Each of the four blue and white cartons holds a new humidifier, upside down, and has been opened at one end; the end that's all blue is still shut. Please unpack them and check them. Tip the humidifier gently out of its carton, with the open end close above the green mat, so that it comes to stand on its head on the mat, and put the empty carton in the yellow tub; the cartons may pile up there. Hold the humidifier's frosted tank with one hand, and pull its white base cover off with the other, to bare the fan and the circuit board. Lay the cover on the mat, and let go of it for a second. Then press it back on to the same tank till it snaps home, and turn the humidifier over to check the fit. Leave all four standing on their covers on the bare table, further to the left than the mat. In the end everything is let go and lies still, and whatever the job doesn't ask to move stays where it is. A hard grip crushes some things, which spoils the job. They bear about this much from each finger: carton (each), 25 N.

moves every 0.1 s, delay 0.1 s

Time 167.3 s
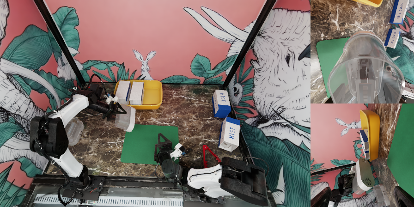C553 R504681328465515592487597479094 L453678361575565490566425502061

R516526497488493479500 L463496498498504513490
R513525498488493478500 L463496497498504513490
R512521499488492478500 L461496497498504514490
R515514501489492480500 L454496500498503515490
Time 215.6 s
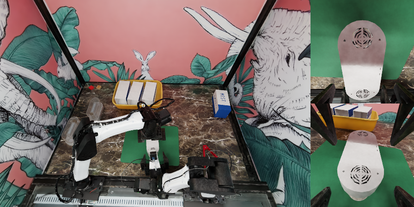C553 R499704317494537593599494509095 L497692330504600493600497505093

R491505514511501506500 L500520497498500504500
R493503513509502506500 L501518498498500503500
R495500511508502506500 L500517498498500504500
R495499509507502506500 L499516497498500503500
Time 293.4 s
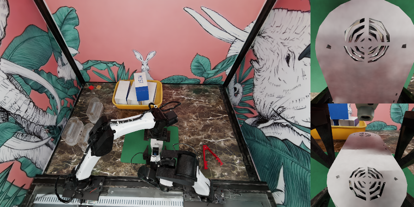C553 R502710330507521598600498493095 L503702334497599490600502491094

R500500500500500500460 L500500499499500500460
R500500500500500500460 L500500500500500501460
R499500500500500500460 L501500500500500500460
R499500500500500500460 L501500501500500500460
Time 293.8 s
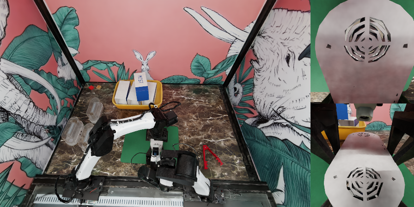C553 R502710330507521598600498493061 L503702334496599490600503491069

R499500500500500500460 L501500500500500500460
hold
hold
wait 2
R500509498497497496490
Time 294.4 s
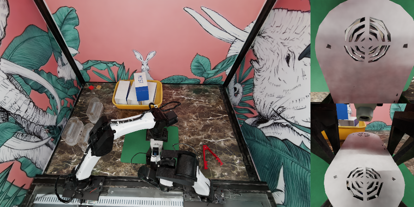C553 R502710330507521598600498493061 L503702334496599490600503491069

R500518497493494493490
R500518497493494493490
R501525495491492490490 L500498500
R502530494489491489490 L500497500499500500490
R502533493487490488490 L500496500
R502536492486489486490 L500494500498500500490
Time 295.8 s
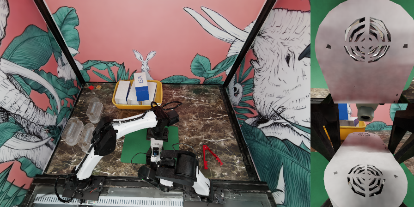C553 R502710330507521598600498493061 L503701334493599487599506491069

R503544490483487483490 L500488499498500497490
R503544490483487483490 L500488499498500497490
R503544490483487483490 L500488499498500496490
R503544490483487483490 L501489499498500496490
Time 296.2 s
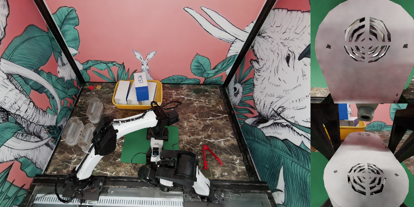C553 R502710330507521598600498493061 L503701334493599486599506491070

R504544490483487483490 L501489499499501497490
R504544490483487483490 L501489499499501497490
R503544490483487483490 L501489499
R503544490483487483490 L501491499
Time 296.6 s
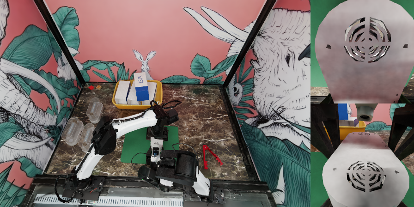C553 R502710330507521598600498493061 L503700334494599484599504491070

R504544490483487483490 L500493499
R504544490483487483490 L499497502
R504544490483487483490 L497503504503500502490
R503544490483487483490 L497507504503500503490
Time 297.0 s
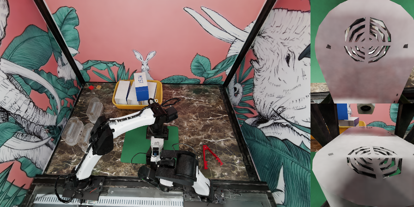C553 R502710330507521598600498493061 L504696333499598482600500491070

R503543490483487483490 L497508504503500503490
R503544490483487483490 L497507504502500503490
R504544490483487483490 L498507503502500503490
R504544490483487483490 L498507501
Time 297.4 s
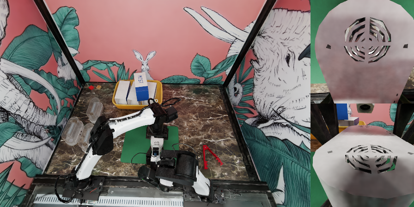C553 R502710330507521598600498493061 L503696334498599484600501491070

R504544490483487483490 L499507500
R503543490483487483490 L500506499
R503543490483487483490 L500506499
R503544490483487483490 L500505499
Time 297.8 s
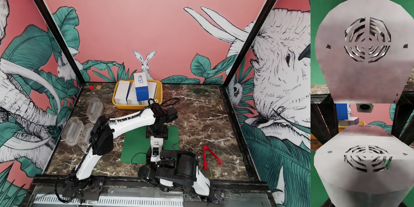C553 R502710330507521598600498493061 L503697334497599486600502491070

R504544490483487483490 L500505499
R504544490483487483490 L500505499
R504544490483487483490 L500503499
R503544490483487483490
R503543490483487483490
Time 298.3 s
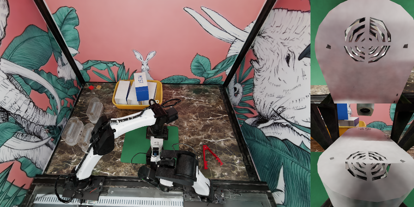C553 R502710330507521598600498493061 L503698334496599485599503490070

R504544490483487483490
R503534493487490487490 L497497498501500501490
R502524495491493490490 L495493497504500502490
R501520496492494492490 L495487499504500502490
R501516497494495494490 L496480503504500501490
R501514498495496494490 L502472511504500497490
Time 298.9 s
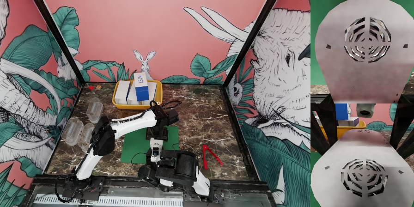C553 R502710330507521598600498493061 L502699333492599486599506490070

R501512498496496495490 L508468518505500493490
R501508499497497496490 L496473517505501494490
R501506499498498497490 L479482514503502496490
R500505499498498498490 L461487511
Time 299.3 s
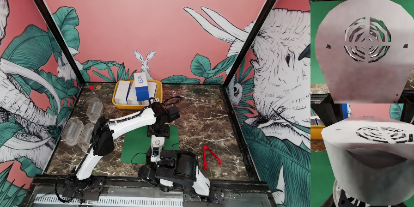C553 R502710330507521598600498493061 L504694335496599489599503489070

R500504500 L455481510503501497490
R500503500499499499490 L465476510504501494490
R500503500 L468479512506501492490
R500504500 L467486514507501492490
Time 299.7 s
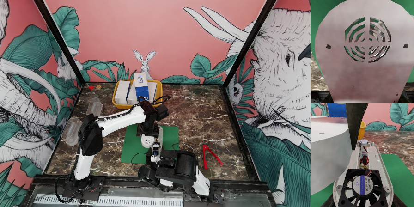C553 R502710330507521598600498493061 L488693336494599488599505490070

R500503500 L469503512506500493490
R500504500 L478514512506500493490
R500503500 L490524509505501494490
R500503500 L497528506504501495490
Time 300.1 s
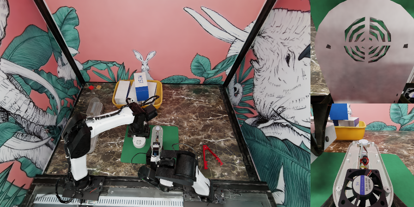C553 R502710330507520598600498493061 L477700336494599488600505491070

R500503500 L501525506504501495490
R500504500 L503514508505501495490
R500503500 L503512508504501495490
R500503500 L502511508503501496490
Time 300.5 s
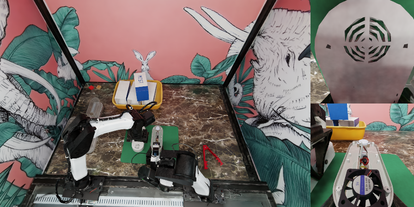C553 R502710330507520598600498493061 L476709335496599489600503491070

R501503500 L500512506502501498490
R500503500 L499511505
R500503500 L499510505
R500503500 L498509505
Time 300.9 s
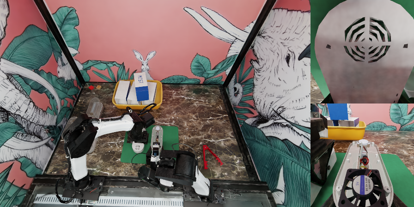C553 R502710330507520598600498493061 L476712334496599489600503491070

R500503500 L499508505
R501503499 L499507505
R501503499 L499507505501500500490
R501503500 L499506505
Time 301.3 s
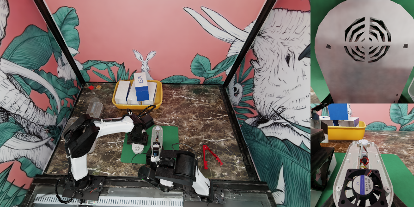C553 R502710330507520598600498493061 L475715334496599489600503490070

R501503500 L499503505
R501502500 L499500505
R501502500 L499500505
R501502500 L499500505
R501502500 L499500505
R501502500 L498500504
R501502500 L498500504
R501502499 L498500504
R501502500 L499500504501500499518
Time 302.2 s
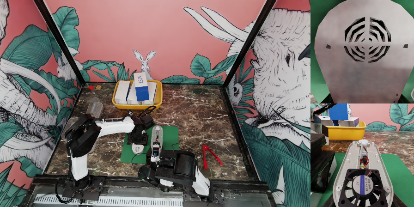C553 R502710330507520598600498493061 L475717334495599489599503490070

R501502500 L499500504501500499518
R501502499 L499500504501500499517
R501502500 L500498501
R501502500 L501498499
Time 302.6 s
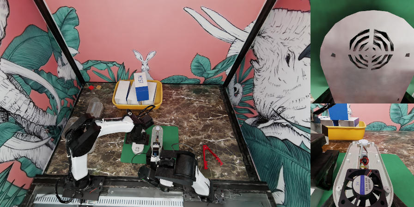C553 R502710330507520598600498493061 L475717335496599490600503491086

R501502500 L501498498
R501502500 L500498498
R501502500 L501498498
R501502500 L501498498
R501502500 L500498499
R501502500 L500498499
R501502500 L500498499
R501502500 L500498499
R501503500 L500498499
R501502500
R501502500 L501498500
R501502500 L501498500
R501502500 L501498500
R501502500 L501498500
R501502500
R501502500
